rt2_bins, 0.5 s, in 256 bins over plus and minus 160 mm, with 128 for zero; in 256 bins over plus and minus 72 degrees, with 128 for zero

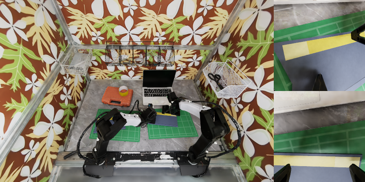R 330 -205 35, 22 2 -98, -12 -99 -5, 94. L 290 -69 20, 42 -50 -76, -34 -86 38, 0. Camera -115 68 878, 63 -1 -78, 0 -100 1

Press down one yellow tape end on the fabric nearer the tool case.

0 122 124 119 127 131 128 0 129 129 126 128 128 128 255
